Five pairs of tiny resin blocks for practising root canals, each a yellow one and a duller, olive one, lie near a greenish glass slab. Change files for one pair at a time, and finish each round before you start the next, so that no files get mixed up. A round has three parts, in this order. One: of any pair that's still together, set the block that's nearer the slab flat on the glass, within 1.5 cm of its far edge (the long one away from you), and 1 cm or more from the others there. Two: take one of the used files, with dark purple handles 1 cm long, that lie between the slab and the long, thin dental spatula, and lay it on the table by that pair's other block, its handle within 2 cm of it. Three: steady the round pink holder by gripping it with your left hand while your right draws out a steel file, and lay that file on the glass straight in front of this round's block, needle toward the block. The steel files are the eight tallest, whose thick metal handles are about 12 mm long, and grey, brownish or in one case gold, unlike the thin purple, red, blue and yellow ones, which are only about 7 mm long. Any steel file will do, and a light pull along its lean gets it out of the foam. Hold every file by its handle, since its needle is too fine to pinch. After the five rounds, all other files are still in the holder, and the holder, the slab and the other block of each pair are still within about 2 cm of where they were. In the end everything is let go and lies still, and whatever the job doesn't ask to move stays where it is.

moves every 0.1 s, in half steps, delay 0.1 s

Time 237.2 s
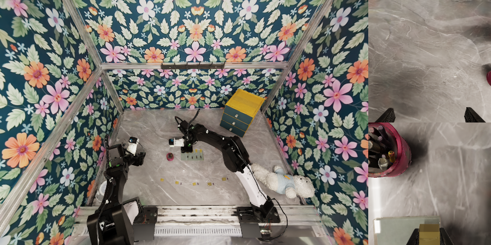C551 R497722369465594500501500600020 L435697355520566573597499474070

R500500500500500500506
hold
hold
hold
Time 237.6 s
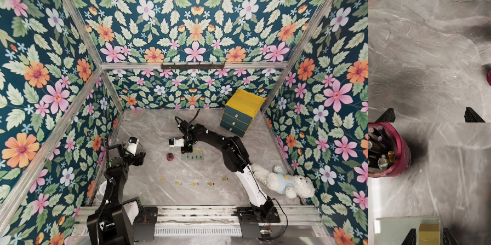C551 R497722369465594500501500600027 L435697355520566573597499474070

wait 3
R502466499
R501432497499500498500
R516424522499492509500
R530430547500486521500
R551464559496478528500
R556492556493474530500
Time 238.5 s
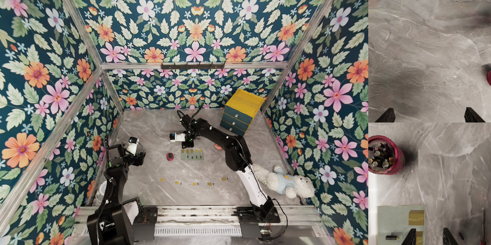C551 R501712377459591502499498600027 L435697355520566573597499474070

R529500531493474525500
R505518515493472523500
R493538504492474520500
R492552502489476518500
